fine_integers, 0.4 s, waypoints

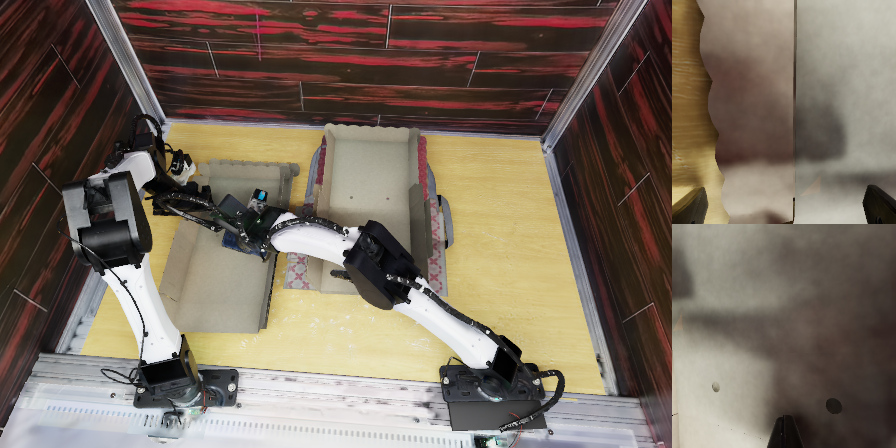R 344 234 18, 43 39 -81, -8 -88 -47, 0. L 426 359 33, 20 -20 -96, -6 -98 19, 89. Camera -173 2 889, 54 0 -84, -2 -100 -1
34403,23365,1840,-26089,2595,-5702,0,42601,35867,3277,29277,-581,3039,8933

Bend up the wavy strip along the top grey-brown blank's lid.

34111,23139,1057,-26312,2450,-5460,0,42250,35691,1974,29473,-452,2732,8937
